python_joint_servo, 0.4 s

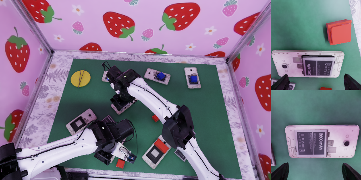R joints 46 145 139 -76 0 2, 364 66 65, 10 10 -99, 68 -73 -1, 85. L joints -55 86 53 -57 -1 62, 137 106 61, 0 0 -100, -89 46 0, 86. Camera 26 -3 805, 48 2 -88, 4 -100 0
right.servo_j([0.810, 2.531, 2.422, -1.333, 0.004, 0.029])
right.gripper.move(0.085)
left.servo_j([-0.962, 1.498, 0.924, -0.989, -0.009, 1.077])
left.gripper.move(0.086)

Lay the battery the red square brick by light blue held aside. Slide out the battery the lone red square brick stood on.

right.servo_j([0.814, 2.521, 2.401, -1.298, 0.005, 0.027])
right.gripper.move(0.086)
left.servo_j([-0.962, 1.498, 0.924, -0.989, -0.009, 1.080])
